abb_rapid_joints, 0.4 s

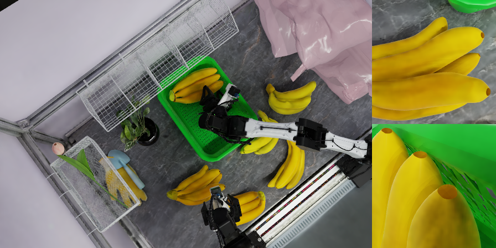R joints 42 155 129 -22 58 88, 553 0 57, 83 -39 -39, -55 -53 -64, 69. L joints -6 47 50 -56 8 13, 222 256 192, 56 -20 -81, -37 -93 -2, 83. Camera 336 292 1587, 12 -9 -99, -62 -78 0
T_ROB_R: MoveAbsJ [42.1,155.1,129.2,-22.2,57.6,87.6], vmax, fine, tool0;
T_ROB_R: g_MoveTo 68.6;
T_ROB_L: MoveAbsJ [-6.0,47.0,49.9,-56.4,8.2,13.3], vmax, fine, tool0;
T_ROB_L: g_MoveTo 83.1;

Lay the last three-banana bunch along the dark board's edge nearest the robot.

T_ROB_R: MoveAbsJ [41.5,155.1,128.9,-20.8,56.1,86.7], vmax, fine, tool0;
T_ROB_R: g_MoveTo 67.5;
T_ROB_L: g_MoveTo 84.2;
